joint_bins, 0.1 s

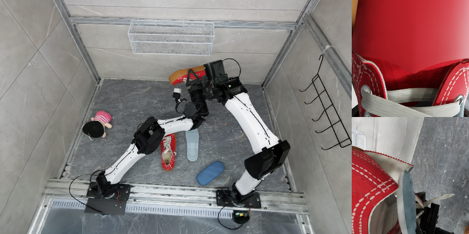R joints 28 95 104 -51 16 93, 418 -135 330, 76 9 -65, -61 -26 -75, 3. L joints -52 147 118 80 -59 -65, 477 -67 326, 88 28 39, -46 25 85, 85. Camera -174 -27 938, 56 3 -83, 6 -100 0

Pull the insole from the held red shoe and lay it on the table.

128 128 129 128 128 128 0 128 128 128 128 128 127 123
